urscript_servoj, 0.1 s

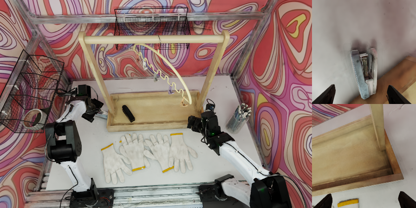R joints 18 65 36 -11 8 29, 326 -227 137, 77 9 -64, -13 -95 -30, 93. L joints 3 111 81 -39 2 -55, 442 331 69, 35 0 -94, 80 -51 30, 72. Camera -128 2 987, 55 -2 -83, -4 -100 -1
servoj([0.3117, 1.1305, 0.6198, -0.1930, 0.1460, 0.5052]) # right
rq_move(0) # right
servoj([0.0498, 1.9344, 1.4075, -0.6786, 0.0301, -0.9569]) # left
rq_move(57) # left

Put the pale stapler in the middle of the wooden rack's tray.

servoj([0.0367, 1.9280, 1.4394, -0.6700, 0.0198, -0.9712]) # left
